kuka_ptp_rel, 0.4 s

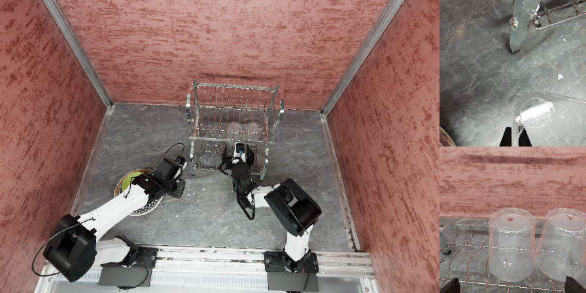R joints 39 109 41 60 36 6, 421 -93 136, 99 5 -10, 5 -100 1, 87. L joints -32 77 45 -31 0 -11, 263 139 88, 39 -25 -89, -37 -92 10, 6. Camera -81 -11 991, 51 -1 -86, 3 -100 3

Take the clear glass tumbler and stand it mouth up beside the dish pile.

R: PTP_REL {A1 0.05, A2 0.02, A3 0.13, A4 -0.05, A5 0.04, A6 -0.03}
R: GRIP(85.9)
L: PTP_REL {A1 -0.11, A2 0.13, A3 0.08, A4 -0.05, A5 -0.05, A6 -0.14}
L: GRIP(0.0)
